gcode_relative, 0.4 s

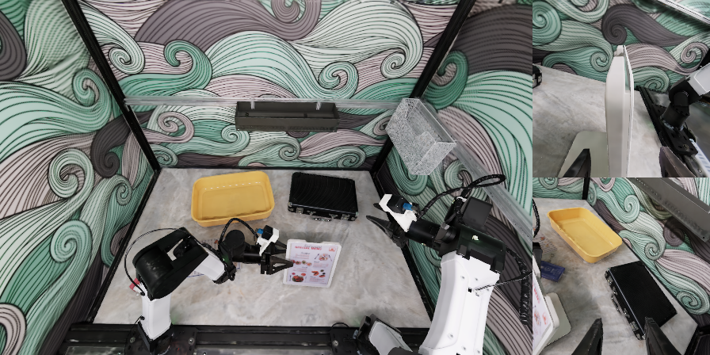R 258 -296 345, 70 60 -39, 72 -59 37, 36. L 214 -78 145, -5 -100 -2, -95 4 32, 54. Camera -76 -2 852, 67 0 -74, 1 -100 1

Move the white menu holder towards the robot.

T1 G91 G1 X0.0 Y0.0 Z0.0 A-0.1 B-0.1 C0.0 S36.6
T2 G91 G1 X-1.9 Y53.4 Z18.0 A0.3 B0.6 C5.1 S54.6
